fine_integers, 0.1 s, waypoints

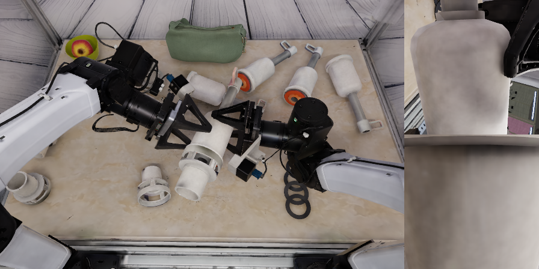R 288 -24 197, 20 98 -6, 16 3 99, 70. L 248 25 228, -28 -87 -41, -4 -42 91, 85. Camera 5 1 695, 47 2 -88, 1 -100 -1
28774,-2396,19720,4048,22234,21301,6990,24780,2451,22764,19889,-2154,-2555,8462

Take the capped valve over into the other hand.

28788,-2385,19768,3922,22236,21289,5416,24655,-75,20968,19958,-1896,-2248,8524
